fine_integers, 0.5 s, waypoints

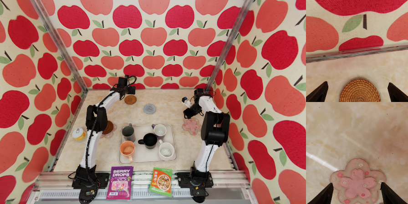R 402 -330 78, 17 13 -98, 54 -84 -2, 77. L 652 140 105, 77 -13 -63, -15 -99 2, 92. Camera -126 -50 868, 64 -1 -77, -1 -100 1
40180,-33010,7840,-29260,-8583,-3039,7734,65244,14019,10542,27574,-1955,13184,9188

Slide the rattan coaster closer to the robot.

40186,-32993,7858,-29262,-8586,-3044,7768,66331,12746,3770,27744,-2884,12599,9240
